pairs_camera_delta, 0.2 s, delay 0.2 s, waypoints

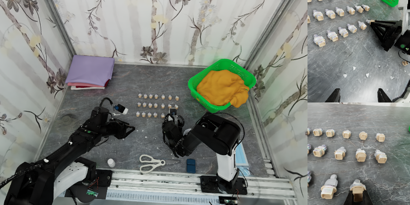R 92 87 978, -4 -54 84, 100 -3 2, 13. L -119 121 865, 70 1 71, 68 27 -68, 43. Camera 877, 2 -56 -83

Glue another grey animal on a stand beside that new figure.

R: position x=+1 y=-5 z=-2 rotation rx=+1.1 ry=-0.2 rz=+1.4 grip=-6 | L: position x=-7 y=+17 z=+8 rotation rx=-1.9 ry=-2.3 rz=+0.8 grip=+1
